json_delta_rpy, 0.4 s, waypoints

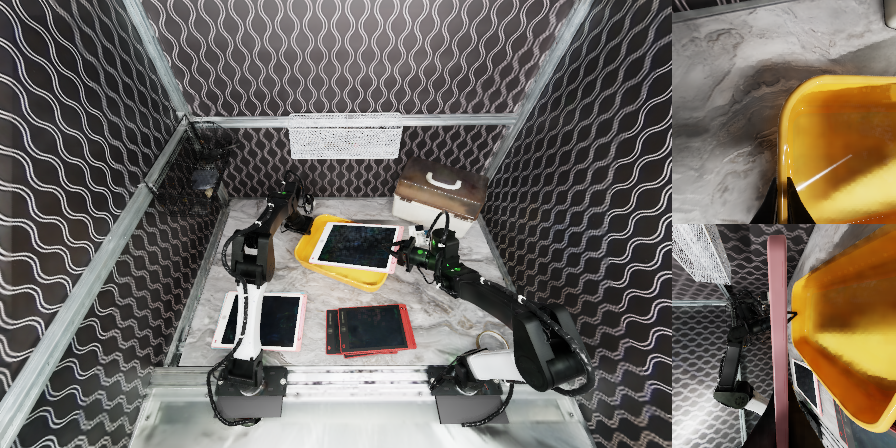R 339 -95 199, 51 82 -28, -12 -25 -96, 5. L 506 175 64, 19 -31 -93, -43 -88 20, 9. Camera -133 59 897, 63 0 -77, 0 -100 -1

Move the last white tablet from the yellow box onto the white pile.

{"right": {"position": {"x": -86.9, "y": 22.9, "z": 2.4}, "rotation": {"roll": 1.2, "pitch": -1.9, "yaw": 14.7}, "grip": 0.00}, "left": {"position": {"x": 0.8, "y": 3.9, "z": 0.1}, "rotation": {"roll": 0.5, "pitch": -0.7, "yaw": 0.4}, "grip": 0.00}}
